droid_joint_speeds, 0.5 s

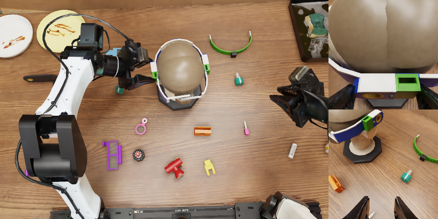R joints -27 72 59 -55 -52 -60, 296 -250 221, 58 58 -57, 71 -70 -1, 26. L joints -3 112 86 -47 59 71, 408 84 167, 10 -87 -49, -99 -11 -1, 60. Camera 36 34 888, 33 1 -94, -3 -100 -3

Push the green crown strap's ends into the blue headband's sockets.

[0.00, 0.00, 0.00, 0.00, 0.00, 0.00, 0.73, 0.00, -0.02, -0.03, 0.04, -0.01, -0.03, 0.04]
